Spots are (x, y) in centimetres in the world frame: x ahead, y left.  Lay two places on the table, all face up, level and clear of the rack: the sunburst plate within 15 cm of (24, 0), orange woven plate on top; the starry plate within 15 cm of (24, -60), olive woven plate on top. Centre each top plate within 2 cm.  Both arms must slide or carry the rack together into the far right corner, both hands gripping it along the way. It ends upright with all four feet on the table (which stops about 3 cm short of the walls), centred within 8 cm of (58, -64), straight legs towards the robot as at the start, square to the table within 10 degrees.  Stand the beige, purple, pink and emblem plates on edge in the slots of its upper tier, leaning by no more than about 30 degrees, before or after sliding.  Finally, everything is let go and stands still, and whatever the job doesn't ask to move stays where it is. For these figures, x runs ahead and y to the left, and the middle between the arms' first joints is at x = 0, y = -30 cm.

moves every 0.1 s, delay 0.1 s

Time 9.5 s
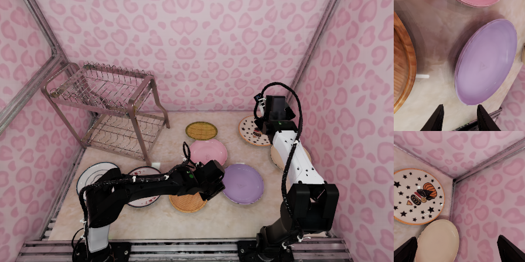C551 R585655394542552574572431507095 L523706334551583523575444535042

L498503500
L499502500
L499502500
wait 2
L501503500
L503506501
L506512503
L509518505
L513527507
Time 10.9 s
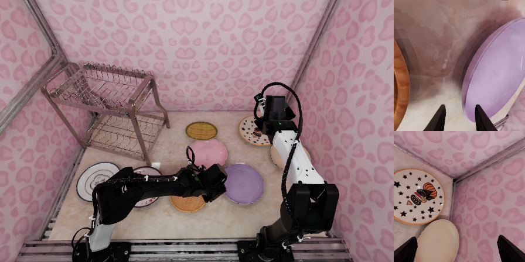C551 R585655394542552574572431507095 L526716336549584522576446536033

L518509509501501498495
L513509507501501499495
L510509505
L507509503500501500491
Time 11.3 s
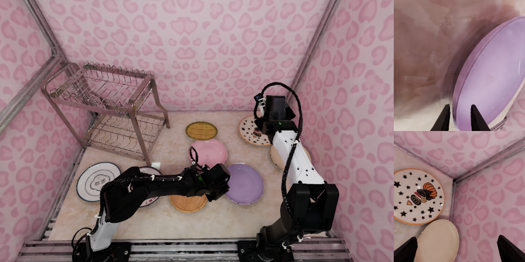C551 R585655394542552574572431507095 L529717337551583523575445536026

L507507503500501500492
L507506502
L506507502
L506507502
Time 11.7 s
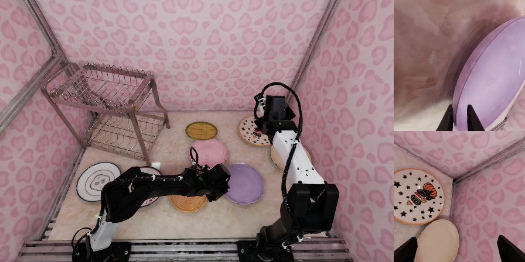C551 R585655394542552574572431507095 L530717338551583523575444536018

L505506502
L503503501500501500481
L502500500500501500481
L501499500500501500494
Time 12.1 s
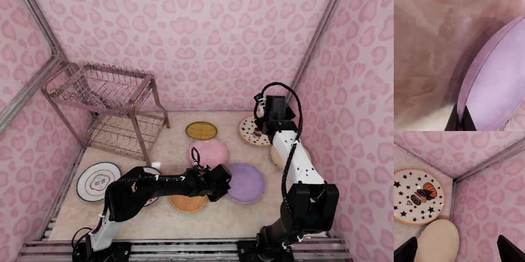C551 R585655394542552574572431507095 L531719338550584522576445536005

L501498500500500500495
L501497500500500500495
L500495500
L500494499
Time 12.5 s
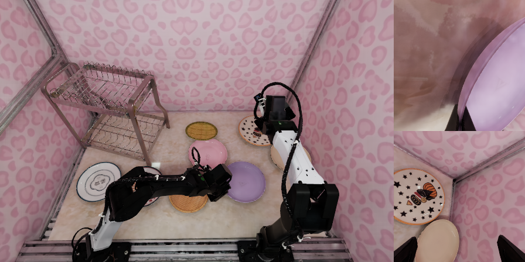C551 R585655394542552574572431507095 L531719338550583523576445535005

L499487499
L499479500
L499471500
L499465499
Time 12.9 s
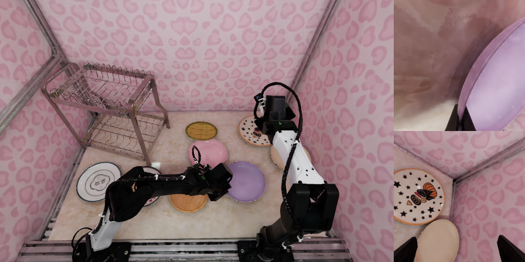C551 R585655394542552574572431507095 L531717338549584522577446536005

L499466499
L498467499
L499471499501500497495
L499475499501500497495
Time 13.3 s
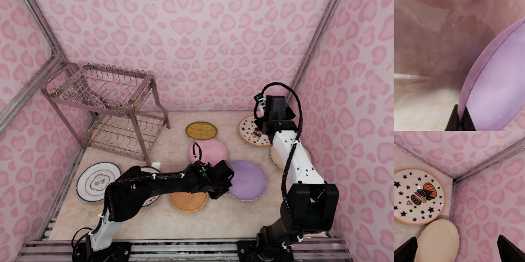C551 R585655394542552574572431507095 L531714338548585521577448536005

L500477499502500496495
L500477499502500496495
L500477500502500496495
L500477500502500496495
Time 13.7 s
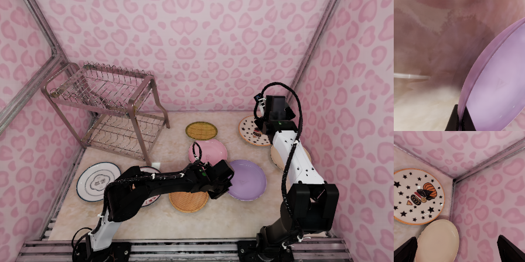C551 R585655394542552574572431507095 L531713338548585521577448536005

L500481500502500496495
L500489499
hold
L498507499
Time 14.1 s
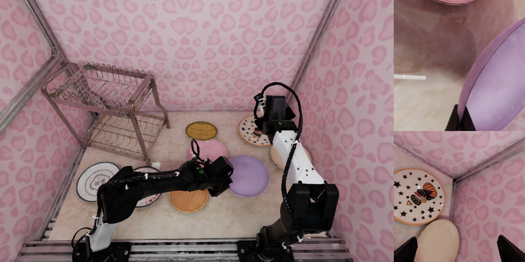C551 R585655394542552574572431507095 L532706338552582523575443535005

L498509499
L499507500
L501504500
L501503501
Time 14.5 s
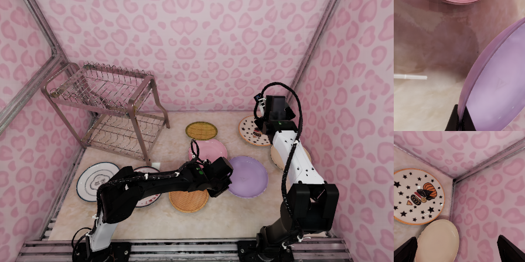C551 R585655394542552574572431507095 L531707338551583523575444535005

L501503501
L501503501
L500504500
L500504500
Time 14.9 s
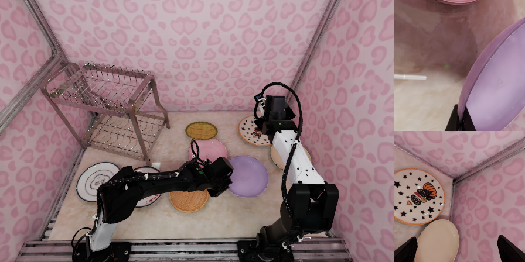C551 R585655394542552574572431507095 L531707338551583523575444535005

L500504500
L493501501501498504495
L487497503504497507495
L476482507508494510495
L467466510512492512495
L459444511516492512495
L456422513520492509495
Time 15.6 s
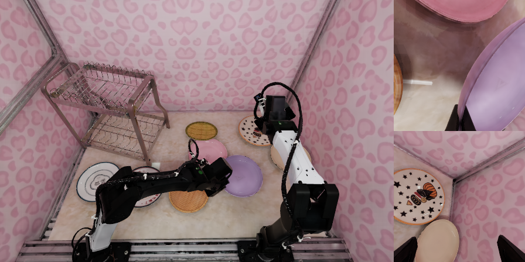C551 R585655394542552574572431507095 L523705340539587531580451536005

L468433511516494505495
L465434512516493505495
L459440512515493508495
L449439513516492510495
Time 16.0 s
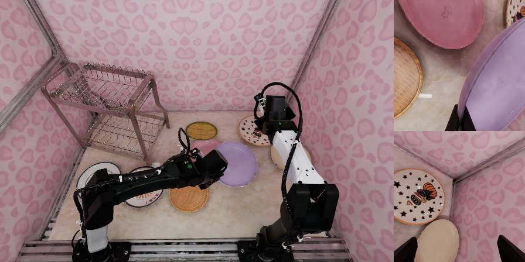C551 R585655394542552574572431507095 L515687343535582545580449532005

L444429514518492510495
L457442511514494506495
L454442513515493506495
L449445515515492508495
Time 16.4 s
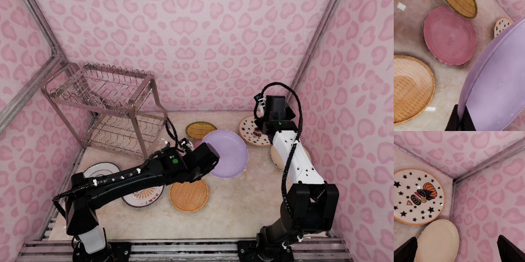C551 R585655394542552574572431507095 L504671346529577557581448528005

L442439515516491510495
L438430516518491509495
L452443511514493506495
L451445510514493506495
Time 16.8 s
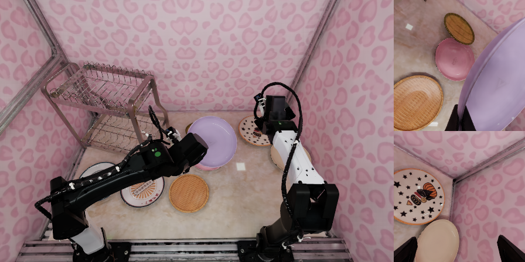C551 R585655394542552574572431507095 L491655350521570569582450526005

L449446510514493508495
L442440512515492509495
L436431512517491508495
L450446507514492506495
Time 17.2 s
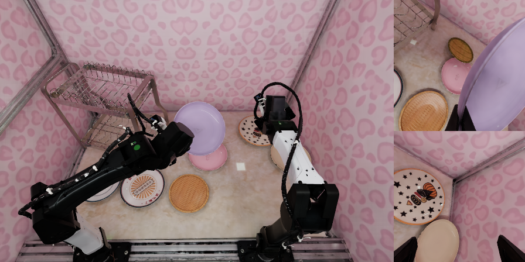C551 R585655394542552574572431507095 L479641355514562577584451524005

L450447506514492507495
L449449506513492508495
L441443509514491509495
L434435509516490509495
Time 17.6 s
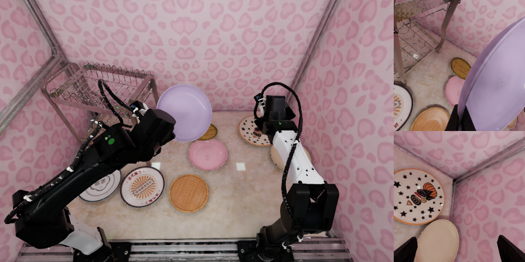C551 R585655394542552574572431507095 L467628358506553584585453523005

L449449502513492507495
L449450502513492507495
L448452503513491509495
L440446508514489510495
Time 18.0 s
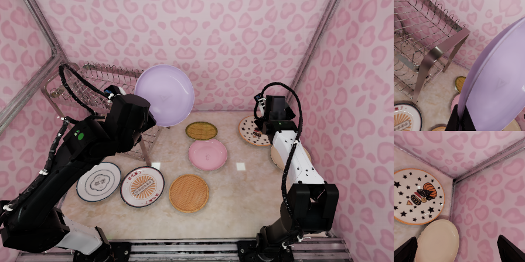C551 R585655394542552574572431507095 L453614361498543590587456523005

L434439508516487510495
L432436508517486511495
L432438509517486513495
L439449509514486513495
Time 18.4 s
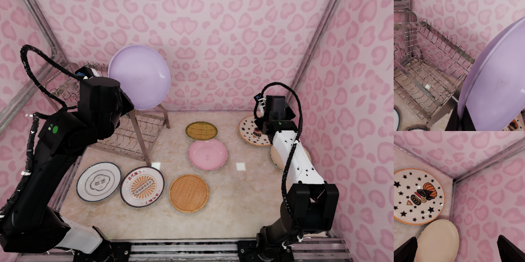C551 R585655394542552574572431507095 L433599367481530594588462530005

L448458509511487513495
L456463509510489512495
L470471506508492509495
L470477511506491509495
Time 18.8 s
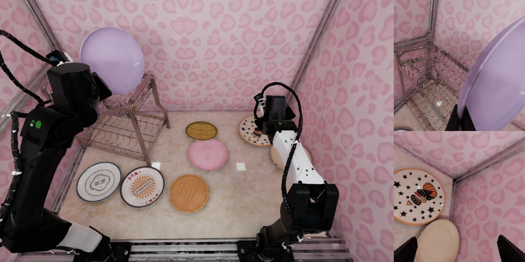C551 R585655394542552574572431507095 L417590371465519592587471539005

L468481514505489510495
L462481516504487511495
L461484518503486512495
L461487519502485513495
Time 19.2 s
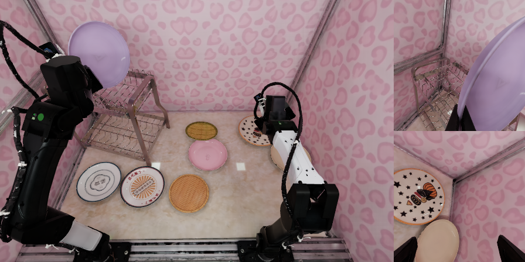C551 R585655394542552574572431507095 L407589377453515587585482549005

L467487516503486511495
L469493519501486511495
L472499523499486511495
L476502521499487509495
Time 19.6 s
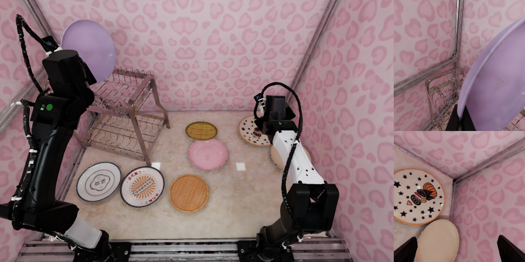C551 R585655394542552574572431507095 L398589384441510580580494560005

L482509521497490508495
L487509517498492506495
L489508515498493505495
L491505511500494503495
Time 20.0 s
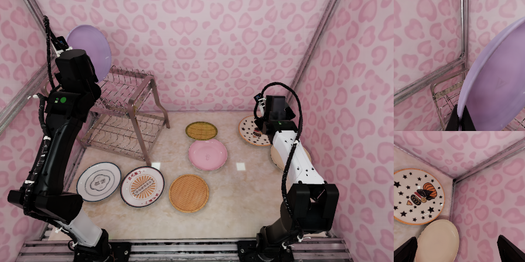C551 R585655394542552574572431507095 L394594392434510574575505566005

L493506508500496502495
L494505505500497501495
L495504504
L495503504501497500495
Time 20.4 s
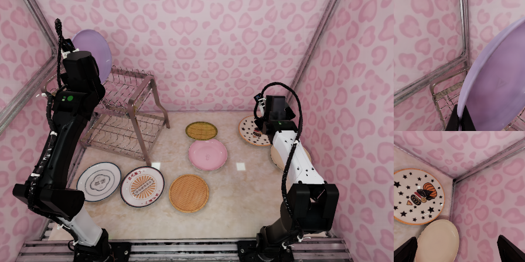C551 R585655394542552574572431507095 L393597394432511573574509567005

L496505505500498500495
L496505505
L496505505500498500495
L496505505500498500495
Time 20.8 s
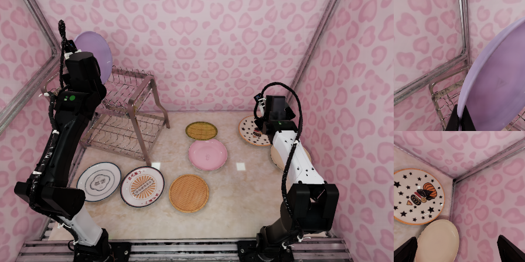C551 R585655394542552574572431507095 L393599396432512572573511567005

L497504504
L497502502
L496500501
L496498500
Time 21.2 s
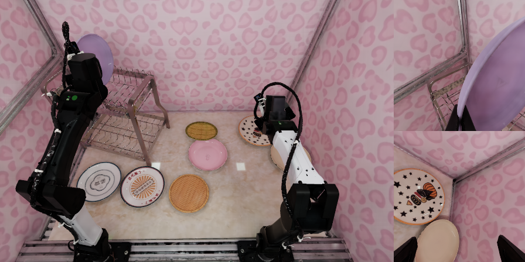C551 R585655394542552574572431507095 L393601397432513572573512567005

L496497500502498500495
L496497500
L497498500
L498498500
